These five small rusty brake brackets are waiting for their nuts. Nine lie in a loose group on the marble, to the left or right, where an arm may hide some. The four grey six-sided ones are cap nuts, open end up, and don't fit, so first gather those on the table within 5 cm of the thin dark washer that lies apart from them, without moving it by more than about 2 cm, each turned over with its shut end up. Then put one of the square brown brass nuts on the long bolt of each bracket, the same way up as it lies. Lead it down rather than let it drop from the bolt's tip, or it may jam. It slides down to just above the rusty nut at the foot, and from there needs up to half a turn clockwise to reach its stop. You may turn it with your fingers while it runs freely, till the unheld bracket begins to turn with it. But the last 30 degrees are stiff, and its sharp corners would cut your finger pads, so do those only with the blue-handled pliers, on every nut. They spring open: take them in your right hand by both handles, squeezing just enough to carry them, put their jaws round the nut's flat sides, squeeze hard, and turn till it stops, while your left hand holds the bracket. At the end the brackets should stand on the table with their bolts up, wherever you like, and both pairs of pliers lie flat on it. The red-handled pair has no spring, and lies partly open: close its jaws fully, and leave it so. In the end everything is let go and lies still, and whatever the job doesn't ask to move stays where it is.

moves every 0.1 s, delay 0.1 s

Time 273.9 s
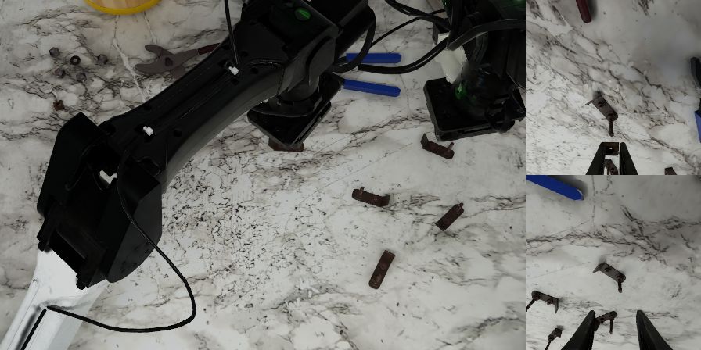C570 R564698339500600500598500519037 L514703341505600503564494577012

L503503499
L503505500
L502506501
L501507501
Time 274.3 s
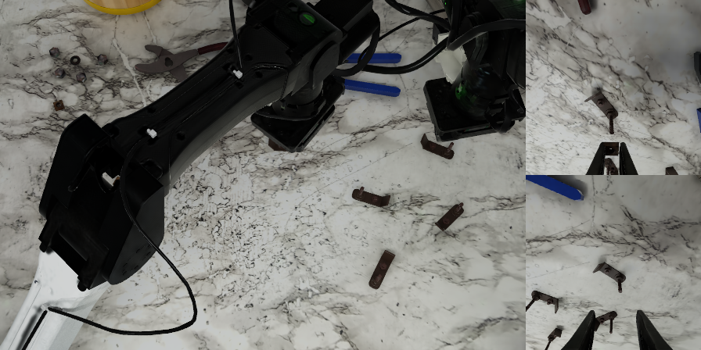C570 R564698339500600500598500519037 L515704341505600503564494577012

L500506502
L500505501
L501503502
L500502502
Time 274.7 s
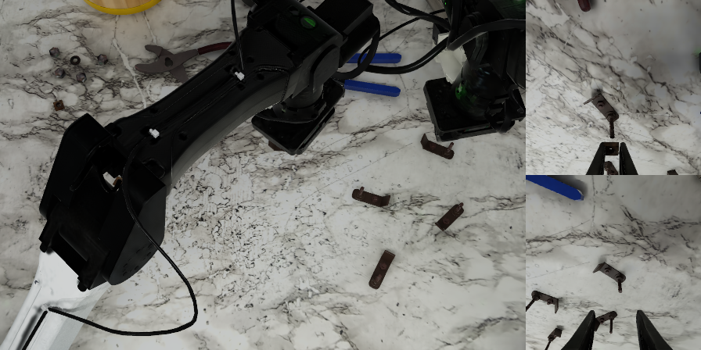C570 R564698339500600500598500519037 L515705341505600503564494577012

L500502502
L500501501
hold
hold
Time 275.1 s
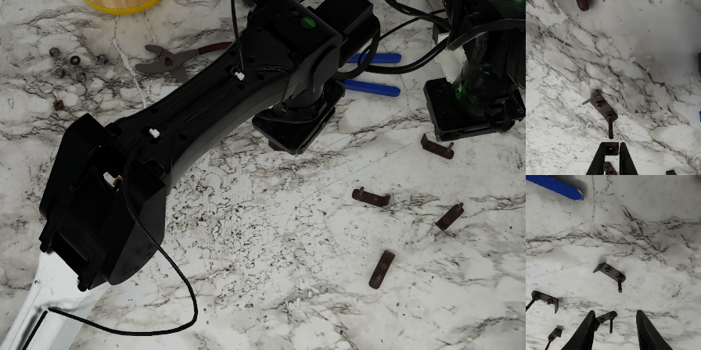C570 R564698339500600500598500519037 L515705341505600504563494577012

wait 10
L498499502
L497498503
L498498503
L498498503
L498499502
L499500502
L499501502
L500502501
L500502501
L500502501
L500502501
L500502501
L500502501
L500502501
L500502501
L500502501
L500502501
hold
L500502501
hold
hold
hold
hold
L500504500499500501490
L499507500
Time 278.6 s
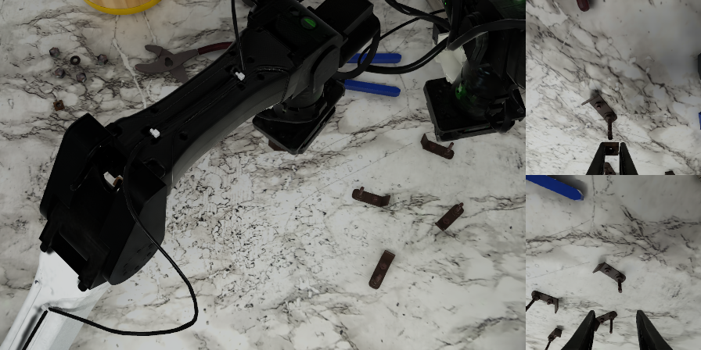C570 R564698339500600500598500519037 L515705341505600504562494578012

L499507499
L498508498498500502490
L497510497498500503490
L497510497498500503490
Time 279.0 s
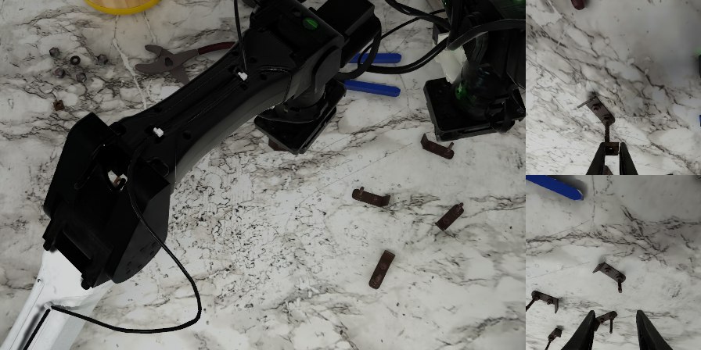C570 R564698339500600500598500519037 L515707342505600504562494578012

L496512496497500503490
L495514496497500503490
L495516495496500504490
L495518495496500504490
L495520495496500504490
L500500500500500500490
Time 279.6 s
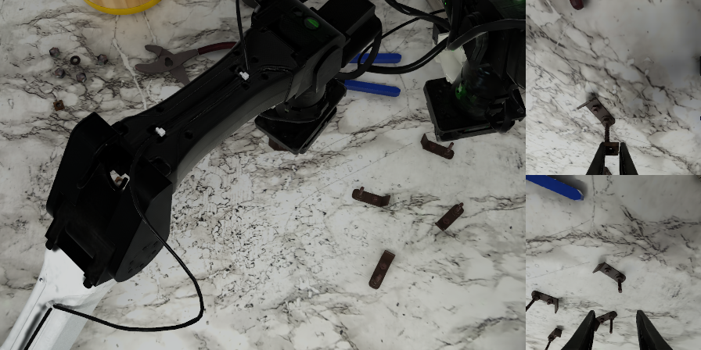C570 R564698339500600500598500519037 L515707342505600504562494578012

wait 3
L500499500
L500498500
L500494500501500499490
L500491500
L499488500502500498490
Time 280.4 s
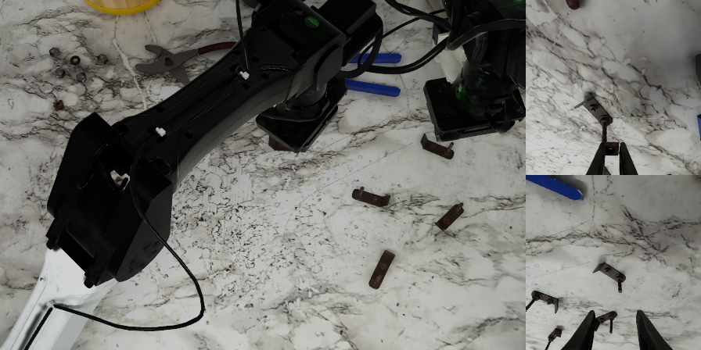C570 R564698339500600500598500519037 L516706342506600505562493578012

L500484500502500498490
L500483499503500498490
L500481499503500497490
L493479504502500498490
L485477508
L481476508500500500490
L478475508500500501490
L487479502
L496489492
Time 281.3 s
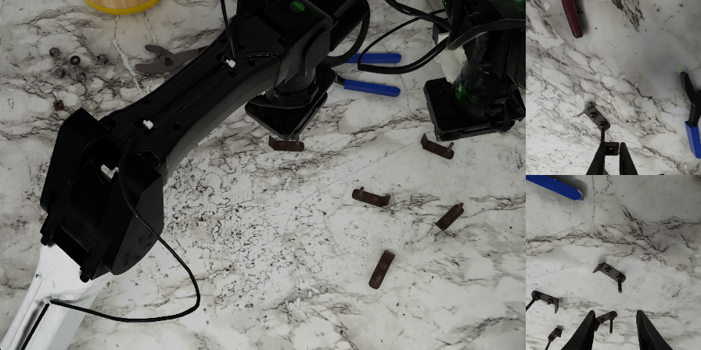C570 R564698339500600500598500519037 L511703346505600505561493579012

L500494490
L500496490
L501492493
L501490495
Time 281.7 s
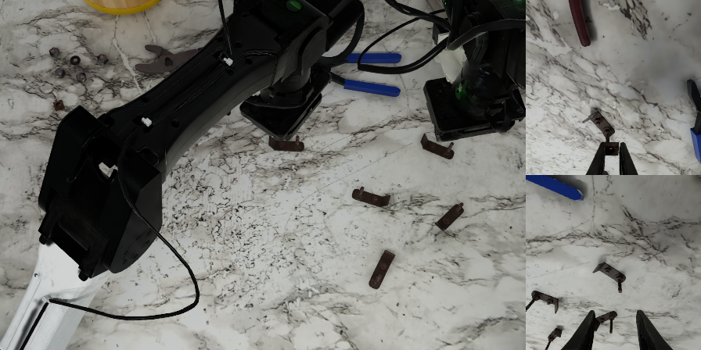C570 R564698339500600500598500519037 L510706345503600503562496579012

L502487496
L502487496
L501487495
L501487495
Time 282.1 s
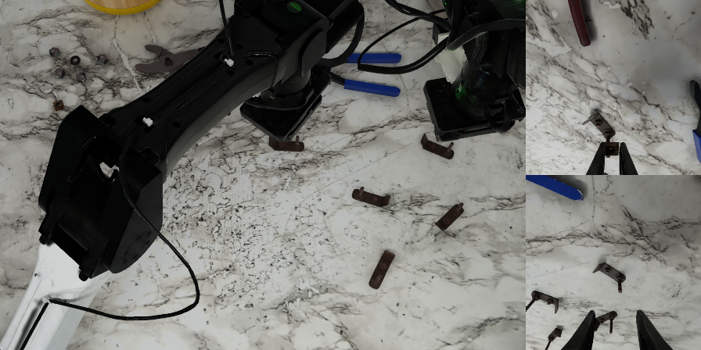C570 R564698339500600500598500519037 L510706345503600503562496579012

L501487496
L502488499
L501492500
hold
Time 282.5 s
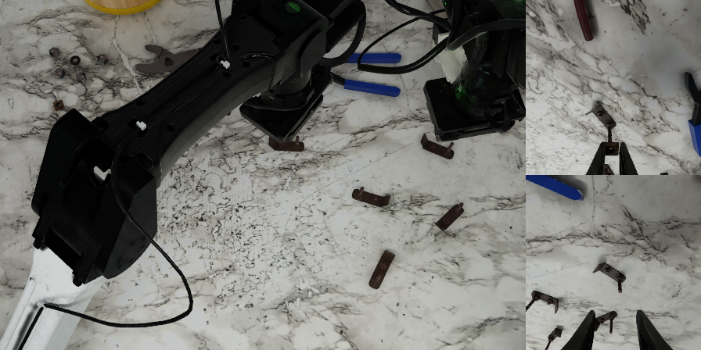C570 R564698339500600500598500519037 L511702344505600505562493578012

hold
L499502499
hold
hold
hold
L499502499
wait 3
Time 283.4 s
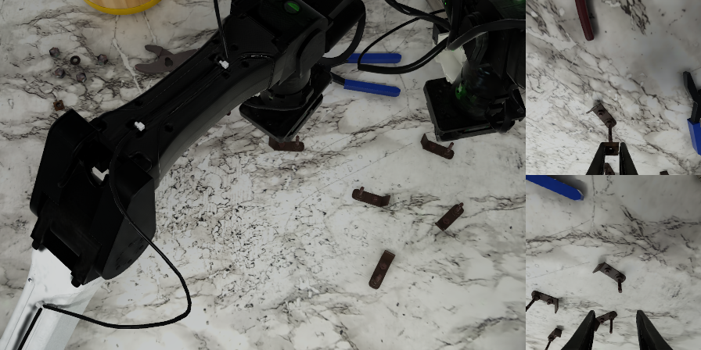C570 R564698339500600500598500519037 L511702344504600505562493578012

hold
L502501500
L503501499
L506502497
L509502495
L510504494
L510505494
L507505497
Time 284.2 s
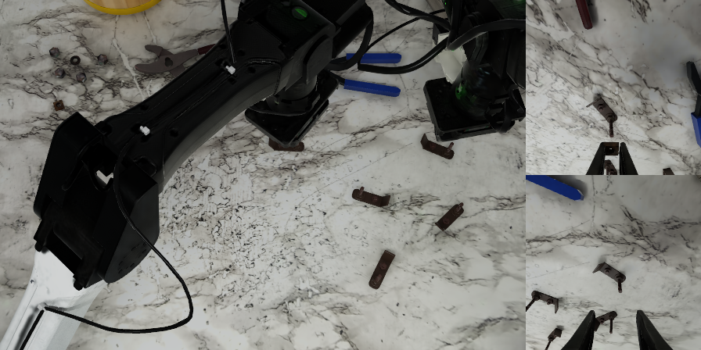C570 R564698339500600500598500519037 L513702342505600505564493577012

L505507499
L504509500
L503511500
L502511500
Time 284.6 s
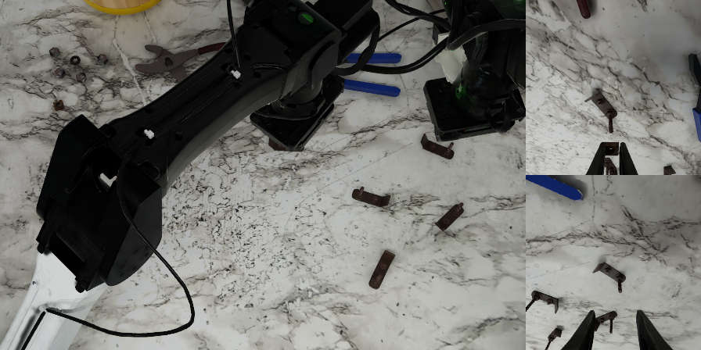C570 R564698339500600500598500519037 L514703341505600505563493577012

L502510501
L502508502
L502507502
L502507501
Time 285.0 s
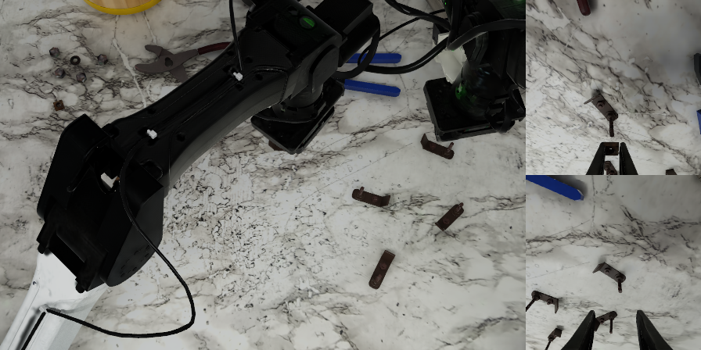C570 R564698339500600500598500519037 L514704341505600505563493577012

L501507501
L501506501
L501506501
L501506500
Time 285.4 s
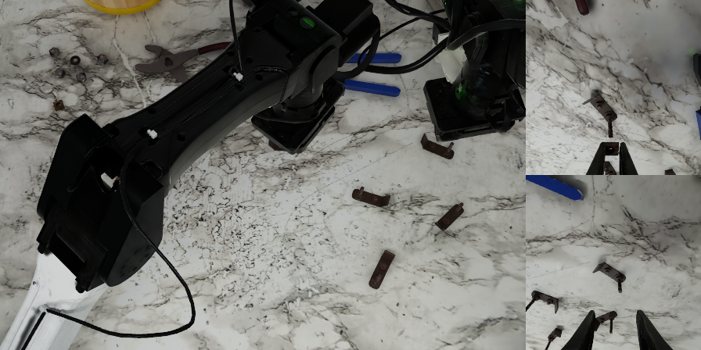C570 R564698339500600500598500519037 L515704341505600505563493577012

L501506500
L500506500
L499505500
L499505500
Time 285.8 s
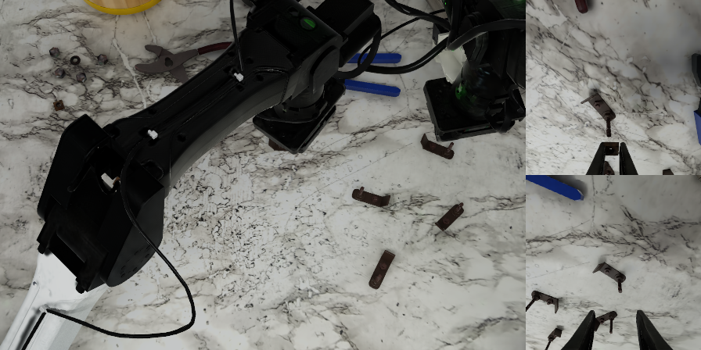C570 R564698339500600500598500519037 L515704341505600506562492578012

L499505500
L499504500
L500502500
hold
hold
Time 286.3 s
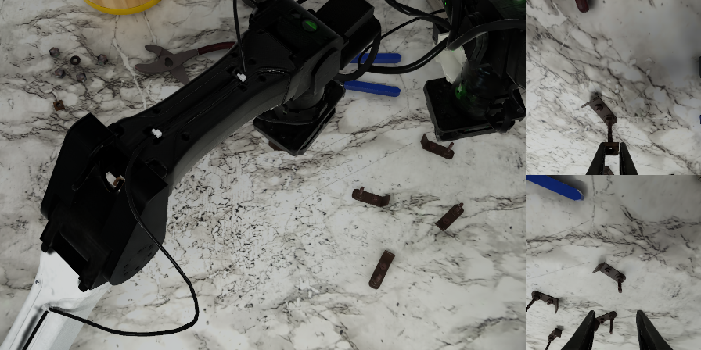C570 R564698339500600500598500519037 L515706341504600505562494578012

hold
L500502500499500500490
L499504499
L499505499498500501490
L499507499
L499509499498500501490
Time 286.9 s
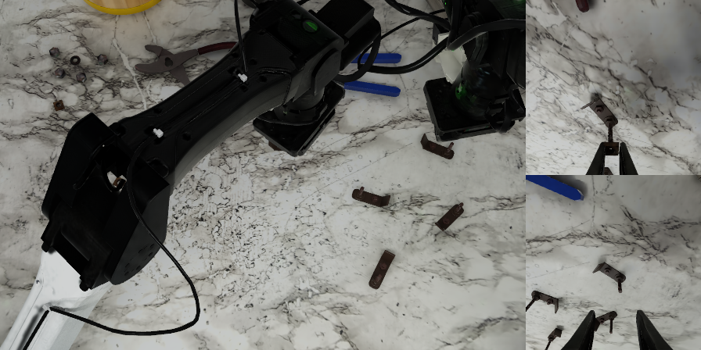C570 R564698339500600500598500519037 L515707341504600504562495578012

L499507499
L499506499498500501490
L499507499
L499508498498500501490
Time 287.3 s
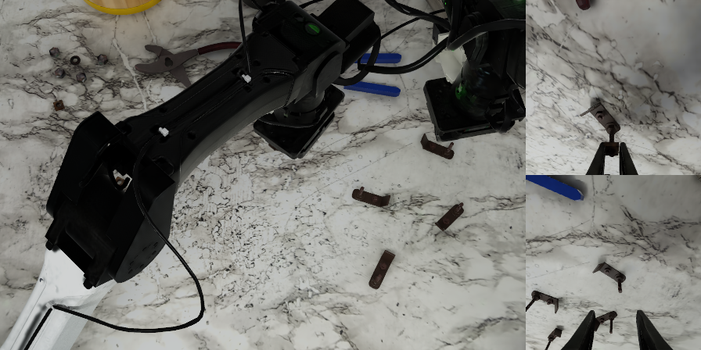C570 R564698339500600500598500519037 L514710341502600502562497578012

L499507499
L499504499
L499503499
L499503499499500501515
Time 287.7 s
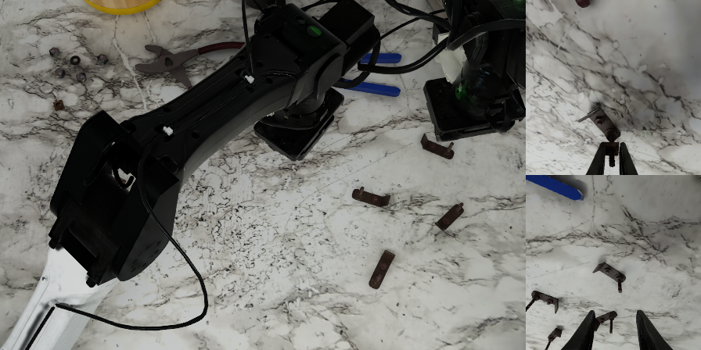C570 R564698339500600500598500519037 L514711341502600502562497578012

L499502499499500501515
L499502499499500500513
hold
hold
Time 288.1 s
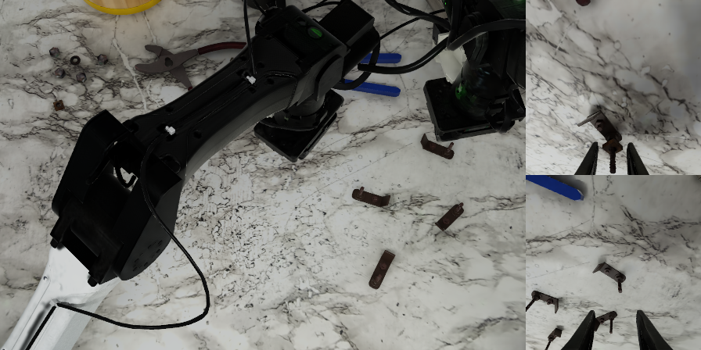C570 R564698339500600500598500519037 L514712341501600501562498578026

hold
L500499500499500500500
L501501501
hold
hold
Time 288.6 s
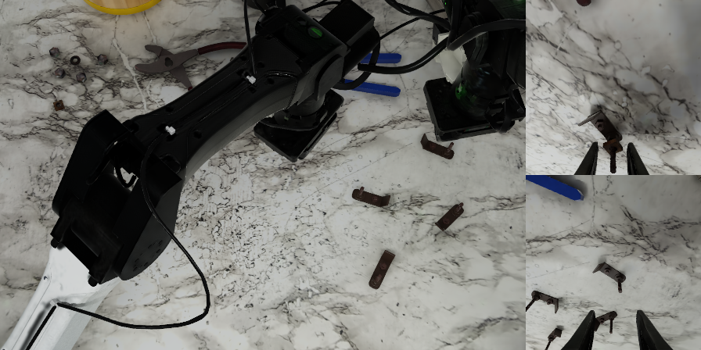C570 R564698339500600500598500519037 L514712341501600501562498578026

hold
hold
hold
hold
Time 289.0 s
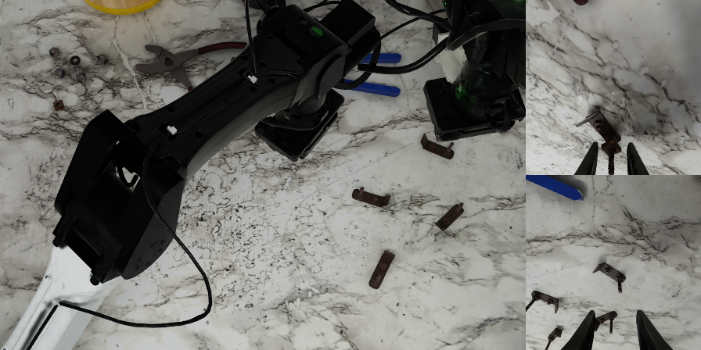C570 R564698339500600500598500519037 L514712341501600501562499578026

hold
hold
L500500500500516500500
L500500500500531500500
L500500500500544500500
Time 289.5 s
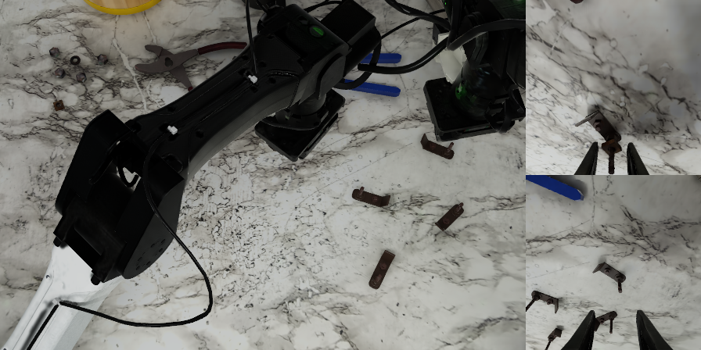C570 R564698339500600500598500519037 L514712340501600500570499572026

L500500500501551500500
L500500500501554500500
L500500500501556500500
L500500501501557500500
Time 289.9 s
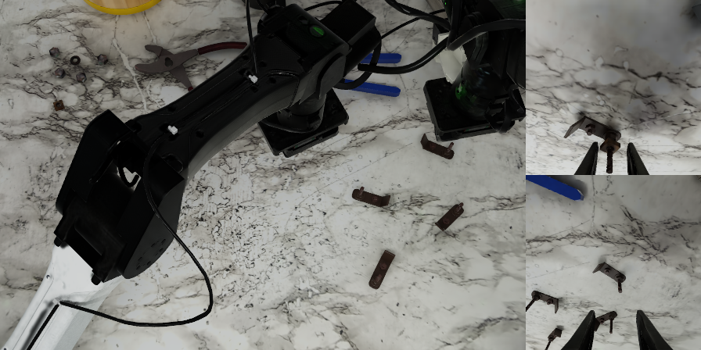C570 R564698339500600500598500519037 L515712340502600499595499531026

L500500501501557500500
L500500501501542500488
L501499501501526500488
L501499501501514499493
